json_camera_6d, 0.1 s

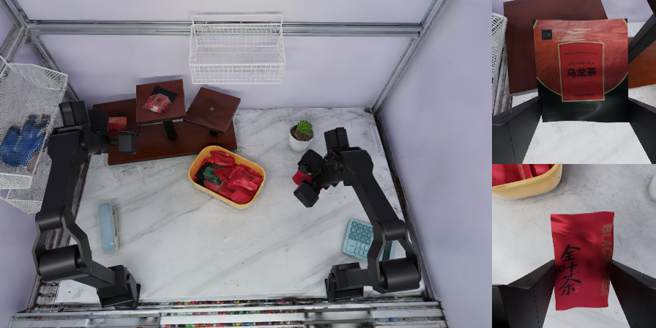R 192 58 928, -30 25 92, 65 -65 39, 46. L -399 -69 910, 0 -13 99, 100 4 0, 74. Camera 967, 2 -49 -87
{"right": {"position": [0.192, 0.058, 0.928], "rotation": [-0.695, -0.718, -0.029, 0.653, -0.648, 0.392], "gripper": 0.046}, "left": {"position": [-0.399, -0.069, 0.910], "rotation": [0.039, -0.990, -0.133, 0.999, 0.039, 0.000], "gripper": 0.074}}

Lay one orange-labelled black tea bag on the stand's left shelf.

{"right": {"position": [0.192, 0.058, 0.928], "rotation": [-0.696, -0.717, -0.030, 0.652, -0.649, 0.393], "gripper": 0.041}, "left": {"position": [-0.410, -0.102, 0.934], "rotation": [-0.021, -0.986, -0.168, 0.999, -0.027, 0.034], "gripper": 0.073}}
